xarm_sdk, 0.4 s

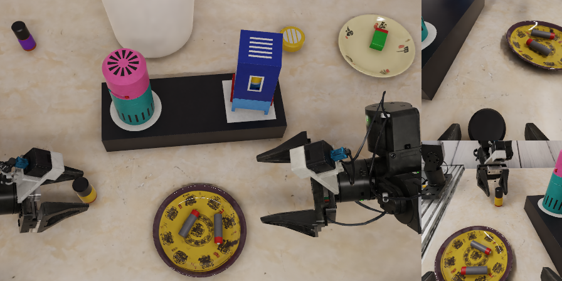R 207 -98 135, -1 97 -24, 100 1 -1, 88. L 231 200 49, 22 -88 -43, -96 -27 6, 53. Camera 3 -2 745, 41 -2 -91, -1 -100 2
right.set_servo_cartesian([207.1, -97.5, 135.5, -176.7, -76.1, 87.3])
right.set_gripper_position(795)
left.set_servo_cartesian([230.9, 199.8, 49.2, 171.5, -64.5, -66.5])
left.set_gripper_position(476)

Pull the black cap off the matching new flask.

right.set_servo_cartesian([207.1, -97.5, 135.6, -176.7, -76.2, 87.3])
right.set_gripper_position(792)
left.set_servo_cartesian([236.9, 198.8, 53.1, 178.4, -64.6, -73.3])
left.set_gripper_position(475)
